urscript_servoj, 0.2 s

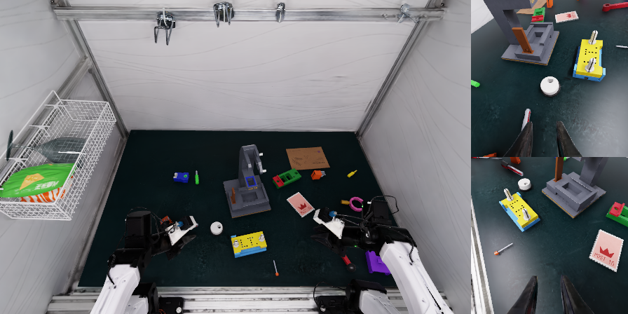R joints -9 51 31 -49 -47 -63, 190 -210 121, 35 68 -64, 89 -46 -1, 25. L joints 1 42 17 -23 43 50, 204 194 99, 49 -67 -55, -86 -48 -18, 29. Camera -121 56 877, 64 -1 -77, -1 -100 1
servoj([-0.1634, 0.8913, 0.5395, -0.8624, -0.8213, -1.0962]) # right
rq_move(186) # right
servoj([0.0180, 0.7297, 0.2917, -0.4026, 0.7562, 0.8797]) # left
rq_move(177) # left

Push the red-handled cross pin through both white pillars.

rq_move(184) # right
servoj([0.1565, 0.7073, 0.3481, -0.5842, 0.7136, 1.0078]) # left
rq_move(175) # left
